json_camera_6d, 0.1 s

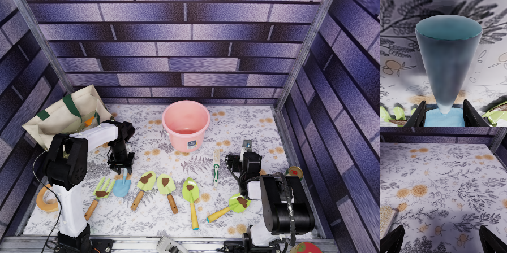R 236 132 956, 9 -38 92, 100 4 -8, 94. L -293 204 948, -1 82 58, 100 1 -1, 46. Camera 881, 0 -64 -77
{"right": {"position": [0.236, 0.132, 0.956], "rotation": [0.011, -0.925, -0.380, 0.996, 0.043, -0.075], "gripper": 0.094}, "left": {"position": [-0.293, 0.204, 0.948], "rotation": [0.012, -0.575, 0.818, 1.000, 0.011, -0.007], "gripper": 0.046}}

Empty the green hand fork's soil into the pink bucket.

{"right": {"position": [0.236, 0.132, 0.956], "rotation": [0.012, -0.925, -0.380, 0.996, 0.044, -0.075], "gripper": 0.094}, "left": {"position": [-0.297, 0.180, 0.917], "rotation": [0.033, -0.584, 0.811, 0.999, 0.022, -0.025], "gripper": 0.048}}
